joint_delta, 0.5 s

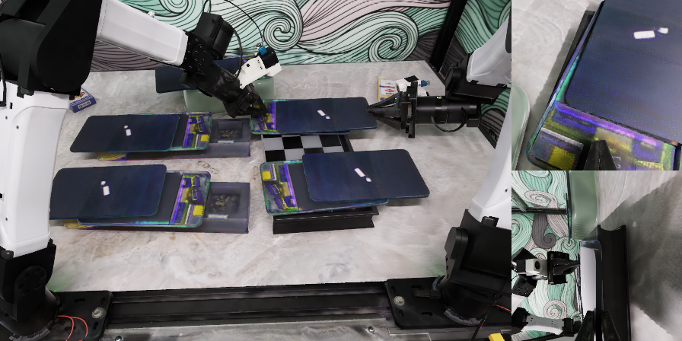R joints -20 123 67 -24 -75 9, 404 -275 63, 37 90 -24, -5 -24 -97, 7. L joints -30 126 89 -17 29 34, 424 -37 61, 20 -69 -70, -96 -27 -1, 0. Camera -218 -13 508, 71 -1 -70, -3 -100 -2

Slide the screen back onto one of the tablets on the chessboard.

R519472428690522657496 L501504499484494499500
